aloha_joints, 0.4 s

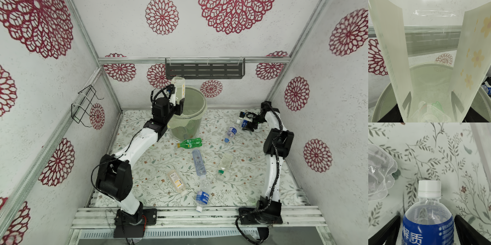R joints -15 153 137 -58 -28 -84, 573 -378 31, 38 39 -84, 91 -33 26, 83. L joints -24 96 78 11 -2 -1, 493 97 348, 92 -37 -11, -37 -93 1, 58. Camera -119 64 892, 64 0 -77, -1 -100 -1
[-0.410, 1.671, 1.355, 0.197, -0.034, -0.018, 0.62, -0.268, 2.679, 2.399, -1.009, -0.494, -1.470, 0.88]

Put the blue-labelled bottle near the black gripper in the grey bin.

[-0.411, 1.672, 1.312, 0.318, -0.015, -0.004, 1.00, -0.269, 2.671, 2.391, -1.005, -0.492, -1.469, 0.88]
